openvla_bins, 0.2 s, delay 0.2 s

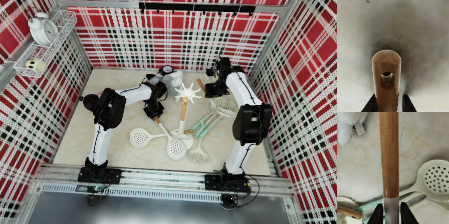R 216 -88 930, -21 30 93, 95 -14 27, 20. L -74 32 1026, 7 58 81, 86 -44 24, 32. Camera 885, 1 -56 -83

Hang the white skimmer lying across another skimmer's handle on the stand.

128 128 128 128 128 128 0 125 127 118 128 132 131 0
